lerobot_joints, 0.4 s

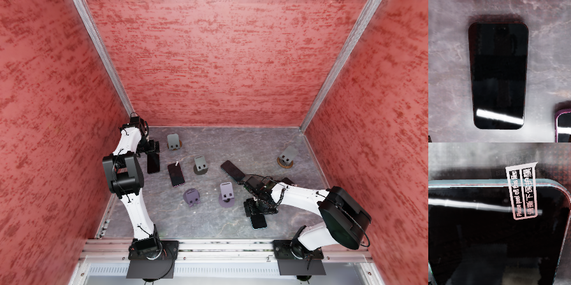R joints 43 86 40 -44 -1 36, 157 -162 16, -1 -1 -100, 12 -99 0, 95. L joints 13 120 104 -63 0 0, 437 406 111, 19 4 -98, 23 -97 0, 94. Camera -118 59 877, 64 -1 -77, 0 -100 1
{"right_j1.pos": 42.7, "right_j2.pos": 85.6, "right_j3.pos": 39.9, "right_j4.pos": -44.4, "right_j5.pos": -1.1, "right_j6.pos": 35.7, "right_grip.pos": 99, "left_j1.pos": 13.4, "left_j2.pos": 119.9, "left_j3.pos": 103.9, "left_j4.pos": -62.9, "left_j5.pos": 0.3, "left_j6.pos": -0.2, "left_grip.pos": 99}

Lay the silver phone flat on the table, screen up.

{"right_j1.pos": 42.8, "right_j2.pos": 85.5, "right_j3.pos": 40.1, "right_j4.pos": -45.2, "right_j5.pos": -1.1, "right_j6.pos": 35.7, "right_grip.pos": 100, "left_j1.pos": 13.4, "left_j2.pos": 119.9, "left_j3.pos": 103.9, "left_j4.pos": -62.9, "left_j5.pos": 0.3, "left_j6.pos": -0.2, "left_grip.pos": 100}
